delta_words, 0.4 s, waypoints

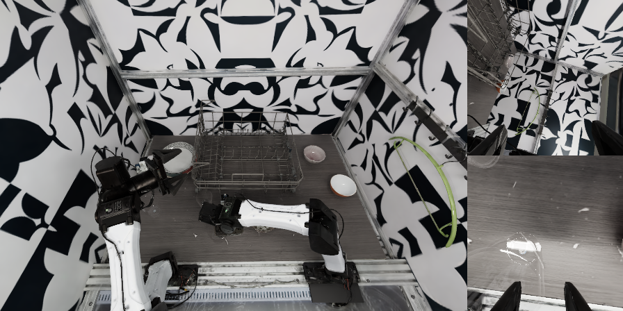R -25 792 264, -6 98 17, 99 3 14, 40. L -167 498 365, 73 16 66, -7 -95 31, 87. Camera 885, 0 78 63, 100 0 0

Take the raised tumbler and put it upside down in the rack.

R left 2 down 16 away 2 tipaway 0 close 1 L right 0 tipaway 0
